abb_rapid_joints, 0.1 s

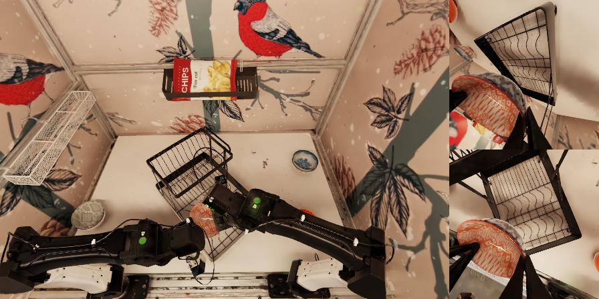R joints 63 74 72 -62 15 40, 173 -59 223, 40 27 -88, 37 -92 -11, 4. L joints -80 72 60 -52 -33 83, 142 44 197, 60 -24 -76, -26 85 -47, 5. Camera -107 -75 882, 64 1 -77, 0 -100 -2
T_ROB_R: MoveAbsJ [63.0,74.0,71.7,-61.8,14.5,39.6], vmax, fine, tool0;
T_ROB_R: g_MoveTo 4.3;
T_ROB_L: MoveAbsJ [-80.1,72.1,59.8,-52.3,-33.4,83.1], vmax, fine, tool0;
T_ROB_L: g_MoveTo 4.8;

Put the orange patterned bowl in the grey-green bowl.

T_ROB_R: MoveAbsJ [63.0,73.9,71.7,-61.5,14.1,39.8], vmax, fine, tool0;
T_ROB_R: g_MoveTo 24.5;
T_ROB_L: MoveAbsJ [-80.1,72.2,59.9,-51.6,-33.0,82.6], vmax, fine, tool0;
T_ROB_L: g_MoveTo 0.0;
